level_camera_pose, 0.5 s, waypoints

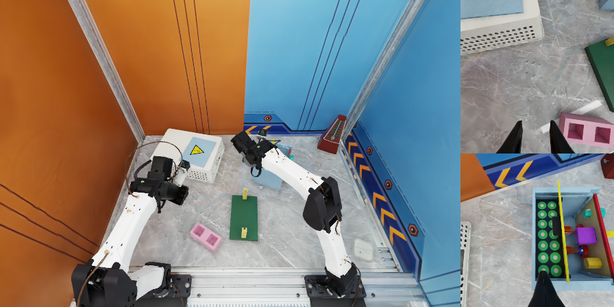R 122 718 583, 26 72 64, 93 -1 -36, 0. L -186 719 408, 21 88 44, 91 -1 -42, 31. Camera 900, 0 77 64, 100 0 0
R531679396526572564593499464000 L454680352521588544591499458031

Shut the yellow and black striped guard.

R532680397527572564593498463000 L454680352521588544591499458032
